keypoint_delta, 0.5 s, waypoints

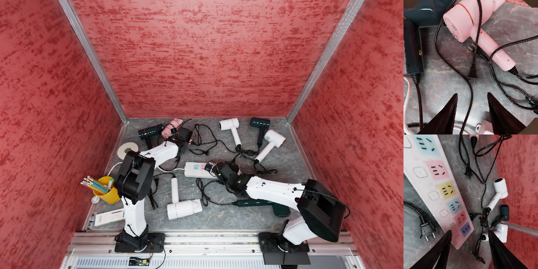R 124 774 398, 0 65 76, 33 -72 61, 62. L -135 809 530, -19 83 52, 95 1 33, 54. Camera 877, 0 78 62, 100 0 0

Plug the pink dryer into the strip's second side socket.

R472503498533477518489526477 L499499500495500499504500502
